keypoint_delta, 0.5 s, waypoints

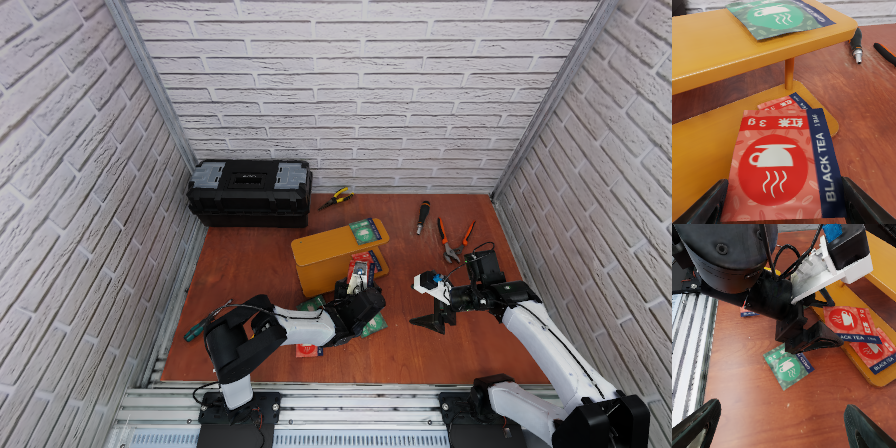R 203 745 323, -80 58 15, 19 1 98, 89. L 70 835 425, 17 47 87, 98 -2 -18, 77. Camera 931, 0 79 61, 100 0 0

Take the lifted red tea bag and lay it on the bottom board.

R500500500499500496500500505 L502533537425502532433495472
